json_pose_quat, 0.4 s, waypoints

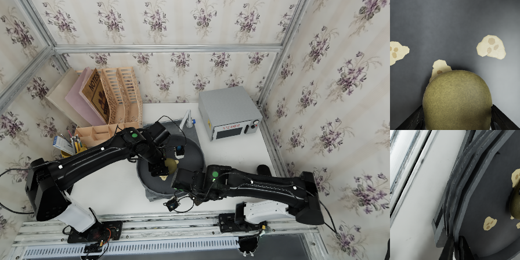R 104 -87 160, 35 22 -91, 77 48 41, 5. L 207 15 158, 7 -32 -95, -99 -16 -2, 68. Camera -151 -71 844, 62 -6 -78, -7 -100 2
{"right": {"position": [0.104, -0.087, 0.160], "rotation": [0.103, 0.473, 0.855, 0.186], "gripper": 0.005}, "left": {"position": [0.207, 0.015, 0.158], "rotation": [0.098, 0.749, -0.642, 0.133], "gripper": 0.068}}

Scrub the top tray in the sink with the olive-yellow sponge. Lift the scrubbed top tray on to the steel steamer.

{"right": {"position": [0.104, -0.087, 0.161], "rotation": [0.103, 0.476, 0.854, 0.184], "gripper": 0.000}, "left": {"position": [0.160, 0.027, 0.145], "rotation": [0.093, 0.760, -0.635, 0.103], "gripper": 0.027}}
